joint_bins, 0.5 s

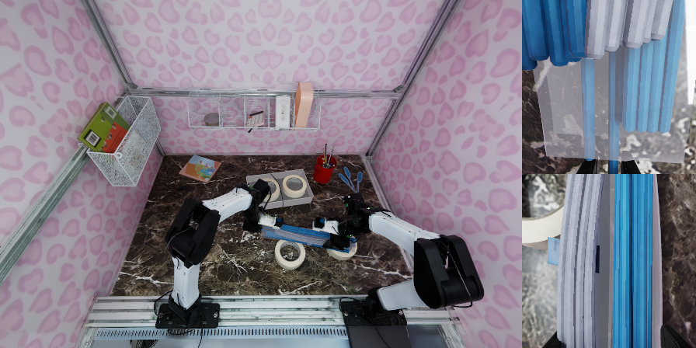R joints 8 84 43 -38 -29 -69, 247 -188 57, 9 49 -87, 98 -18 0, 63. L joints -33 113 78 -52 7 67, 297 81 42, -3 -14 -99, -98 18 0, 18. Camera -104 70 871, 64 -1 -77, -1 -100 0

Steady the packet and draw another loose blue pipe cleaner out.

128 129 129 127 128 128 157 128 126 125 129 128 126 0
